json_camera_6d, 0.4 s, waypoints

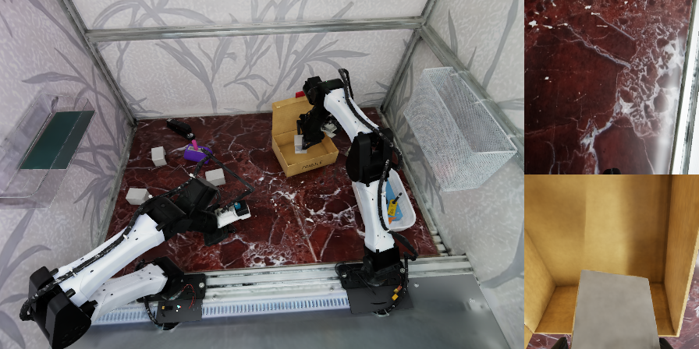R 148 -121 989, -25 52 82, 20 86 -48, 49. L -88 162 791, 56 34 75, 26 79 -55, 0. Camera 872, -2 -57 -82
{"right": {"position": [0.148, -0.121, 0.989], "rotation": [0.948, -0.045, 0.315, 0.200, 0.855, -0.478], "gripper": 0.049}, "left": {"position": [-0.088, 0.162, 0.791], "rotation": [0.786, -0.506, -0.356, 0.259, 0.792, -0.553], "gripper": 0.000}}

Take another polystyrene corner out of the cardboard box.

{"right": {"position": [0.117, -0.097, 0.929], "rotation": [0.673, -0.684, 0.280, 0.739, 0.603, -0.302], "gripper": 0.005}, "left": {"position": [-0.088, 0.162, 0.791], "rotation": [0.786, -0.505, -0.356, 0.259, 0.792, -0.552], "gripper": 0.000}}
